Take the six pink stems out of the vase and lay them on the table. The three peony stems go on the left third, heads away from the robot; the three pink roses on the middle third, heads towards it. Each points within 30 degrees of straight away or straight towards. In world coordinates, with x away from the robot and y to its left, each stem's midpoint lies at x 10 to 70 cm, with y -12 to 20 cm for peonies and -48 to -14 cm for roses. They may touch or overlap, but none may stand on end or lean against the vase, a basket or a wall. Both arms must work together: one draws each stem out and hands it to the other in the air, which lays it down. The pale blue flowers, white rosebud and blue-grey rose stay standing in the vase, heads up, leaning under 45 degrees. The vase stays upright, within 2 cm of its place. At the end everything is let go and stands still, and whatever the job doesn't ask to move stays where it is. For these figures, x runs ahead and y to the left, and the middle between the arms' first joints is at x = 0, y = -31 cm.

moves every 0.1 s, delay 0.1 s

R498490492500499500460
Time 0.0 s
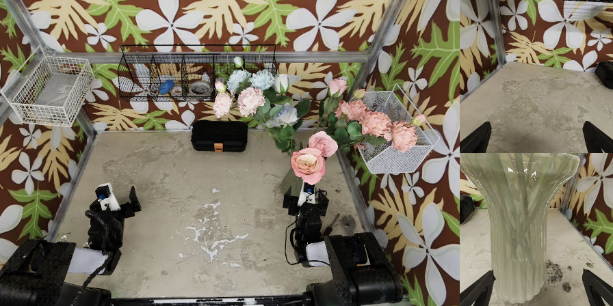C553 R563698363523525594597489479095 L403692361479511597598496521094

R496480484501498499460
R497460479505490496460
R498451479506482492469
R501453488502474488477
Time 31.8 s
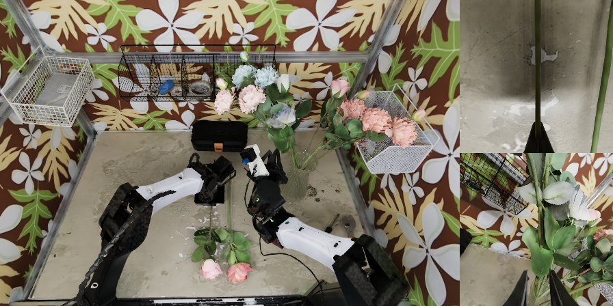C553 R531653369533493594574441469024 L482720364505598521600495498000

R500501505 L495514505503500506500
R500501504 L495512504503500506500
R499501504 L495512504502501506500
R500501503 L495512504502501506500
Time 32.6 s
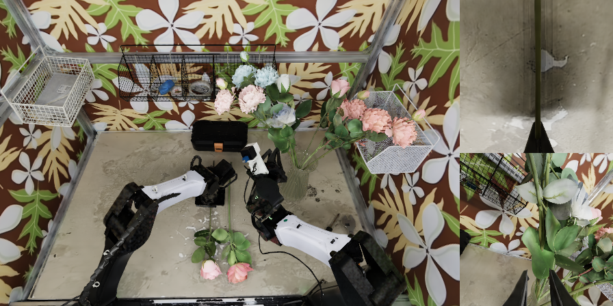C553 R531653370534493594574441468024 L481724365500597523600500498000

L500498501
L501498501
L501498500
L501498500
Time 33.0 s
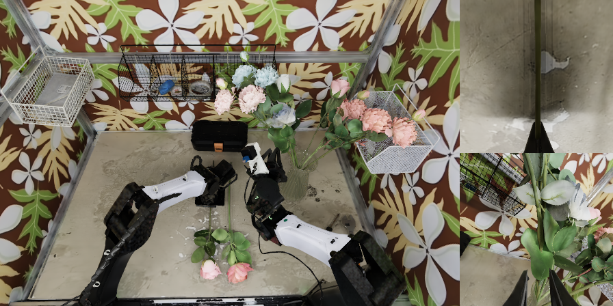C553 R531653370534493594575442468024 L481724365500597524600500498000

hold
hold
R504500507 L500499500500500499536
R508499515 L500500499500500499536
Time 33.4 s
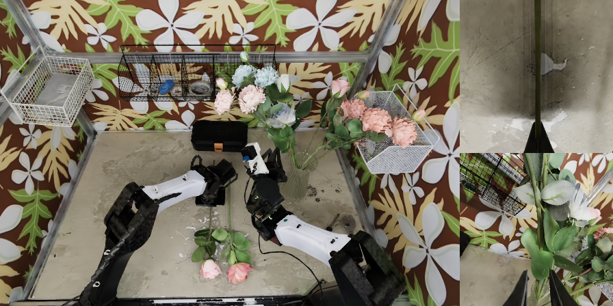C553 R532653370535493593575442467024 L481724365500597524600500498011

R510499522500499500500 L500492498500500500524
R507500525 L500485496
R502502523499496499500 L500470494
R498502519498495499500 L501457493
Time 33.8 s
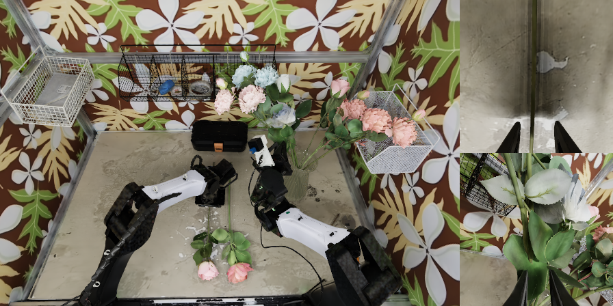C553 R537652377539492592574443464024 L481723364499597522600502498035

R496502515498495499500 L501451493
R496502512498496499500 L499448494
R495504509498496499500 L498459495502499498500
R494505506498497498500 L497472496
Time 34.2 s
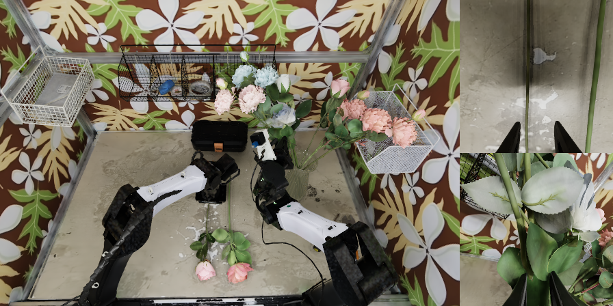C553 R538651380537492592575444465024 L482712364500597523600501497035

R495505503498497498500 L497483496
R495504502498497498500 L498486497
R495503502499497499500 L500486499502499498500
R496503502498497499500 L501486500502499497500
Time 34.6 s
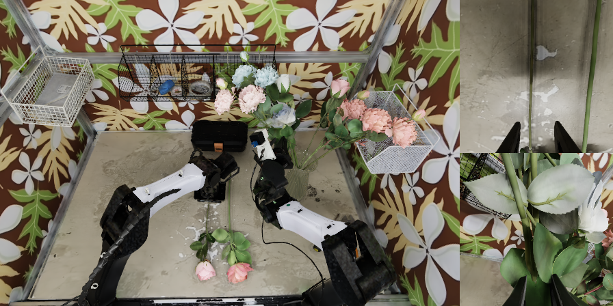C553 R537651381536492593575444466024 L481711363498598522600502497035

R497503502 L501488500502499497500
R498503501 L501494500
hold
L500505499
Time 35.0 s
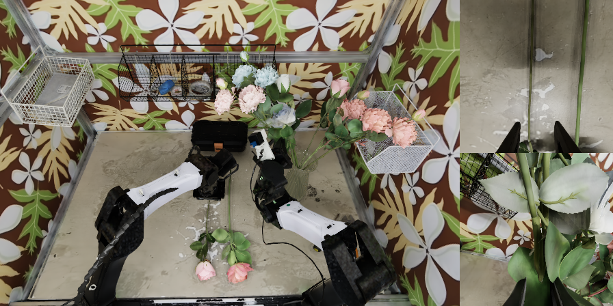C553 R536653381534493594575442469024 L481707363501597525600500498035

L499505499
R501498499 L499505499
R501498499 L499505499
R501498499 L499504499
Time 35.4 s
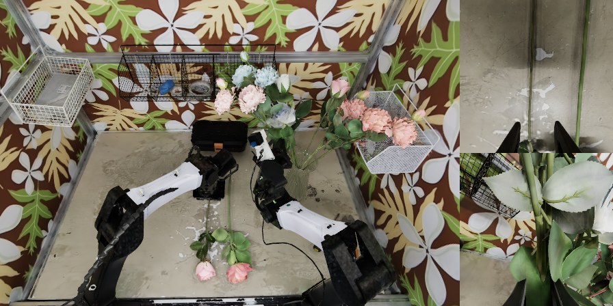C553 R536653381534494594575442469024 L481707363501597524600500498035

R501498499 L500504499
R501498499 L500503500
R501498499 L501502501
R500498499 L501502501
R501497499501500500476 L501502501500501500528
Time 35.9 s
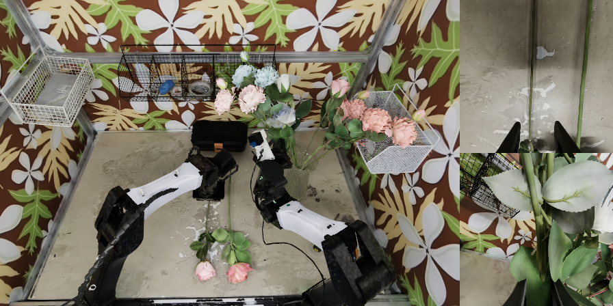C553 R536653381534494594575442469024 L481708362501597523600500498035

R502496498500500500476 L500502501500500500528
R503496498500500500491 L500502501500500500516
R503497498
R498493500499500498500 L499498499501502499500
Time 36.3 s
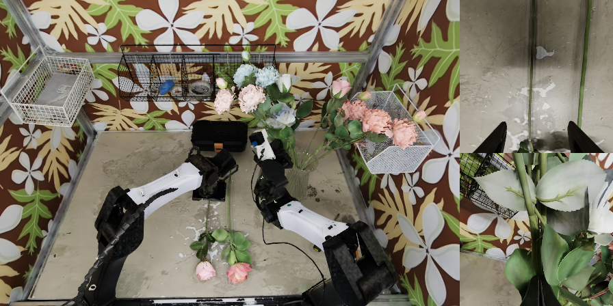C553 R537652381534494594576443468003 L481708362501597524600500498063

R494488501500500496500 L497495498501504498500
R485477504500500494499 L492485496503508495500
R478467505501500492499 L491470495507512492500
R470460507501500490499 L488453496511516487500
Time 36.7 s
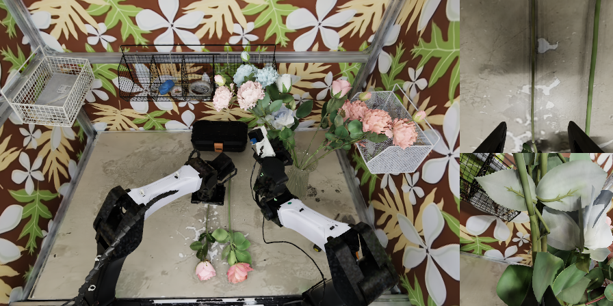C553 R535645382534491594574441468003 L479710359502598521600500492063

R464461508499500488499 L487443499514519483500
R461465508497500486499 L486443499515523481500
R459468506496500486499 L486445497515525481500
R457469503496499486499 L488448495515527482500
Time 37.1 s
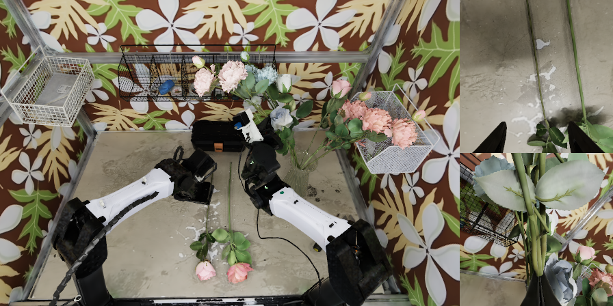C553 R524629384531485594570437467003 L472694356522593530596486474063

R456470500496499487499 L490449494516528482500
R454472497496499487499 L490448492516528481500
R453474495496499487499 L490447491516529481500
R453477493496499487499 L490447490516529481500
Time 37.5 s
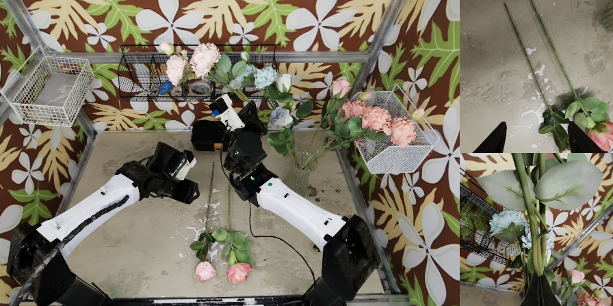C553 R510615382526481595566432468003 L465681353543584534584476451063

R453478491495498487499 L492449488515529482500
R457480490495498488499 L494456486513526484500
R460482490495498489499 L496462485511524487500
R468489493495499490499 L499469485509519489500
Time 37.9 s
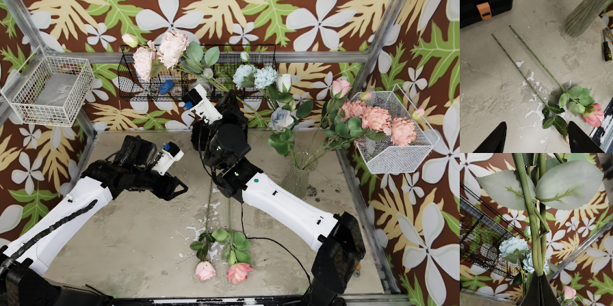C553 R497603377520479596563428471003 L460669351561572532568472432063

R472496495495499490499 L500471488508516490500
R480506500495500491499 L502474491507511492500
R485511502495500493499 L503477494506508494500
R489513504496501494499 L504479495505506495500
